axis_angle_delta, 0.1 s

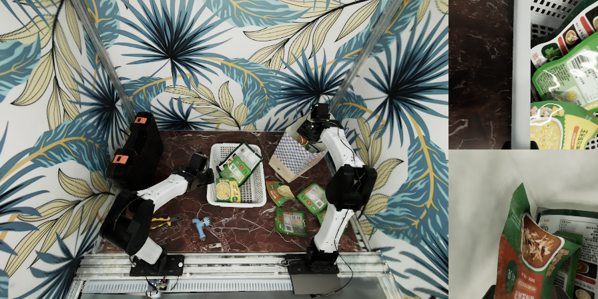R 529 -361 213, 59 -16 -79, -59 -75 -30, 40. L 351 110 99, 50 -35 -79, -2 -92 40, 11. Camera -103 64 880, 62 -2 -78, -1 -100 2

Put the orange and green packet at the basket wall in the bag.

right position: -0.2 0.1 -1.4; rotation: 0.40 0.89 -0.21 2.5; gripper: 4.2
left position: -0.6 2.7 -0.2; rotation: 0.75 0.48 0.46 2.4; gripper: 0.0
